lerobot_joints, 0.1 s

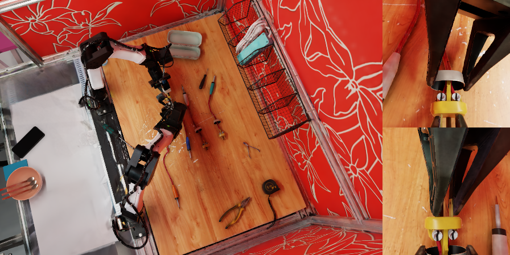R joints 47 125 76 6 -28 -46, 319 139 45, 13 80 -59, 94 10 33, 34. L joints 2 102 54 -34 47 77, 313 190 50, 13 -73 -67, -98 -18 1, 14. Camera 246 -350 1400, 9 24 -97, 94 -33 1
{"right_j1.pos": 46.5, "right_j2.pos": 124.6, "right_j3.pos": 76.0, "right_j4.pos": 6.4, "right_j5.pos": -28.1, "right_j6.pos": -46.3, "right_grip.pos": 37, "left_j1.pos": 1.9, "left_j2.pos": 102.1, "left_j3.pos": 54.0, "left_j4.pos": -33.8, "left_j5.pos": 46.7, "left_j6.pos": 76.9, "left_grip.pos": 15}

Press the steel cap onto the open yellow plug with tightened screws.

{"right_j1.pos": 47.1, "right_j2.pos": 125.9, "right_j3.pos": 77.7, "right_j4.pos": 5.6, "right_j5.pos": -28.7, "right_j6.pos": -46.0, "right_grip.pos": 25, "left_j1.pos": 1.9, "left_j2.pos": 102.1, "left_j3.pos": 54.0, "left_j4.pos": -33.8, "left_j5.pos": 46.7, "left_j6.pos": 76.9, "left_grip.pos": 8}
